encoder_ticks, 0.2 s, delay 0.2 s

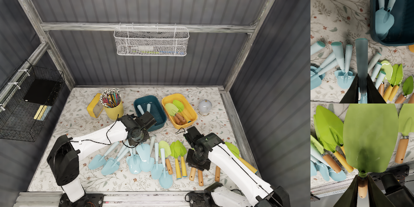R joints 27 64 49 -75 0 49, 137 -233 104, 0 0 -100, -36 -93 0, 22. L joints -49 103 82 -57 -11 -68, 273 35 109, 28 -4 -96, 32 -94 14, 18. Camera -106 -40 893, 62 -1 -79, -1 -100 0
2355,2773,2603,1196,2053,2605,22,1489,3217,2987,1401,1923,1270,18

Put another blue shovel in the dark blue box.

2336,2808,2736,1076,2056,2521,0,1509,3194,3051,1351,1950,1301,0
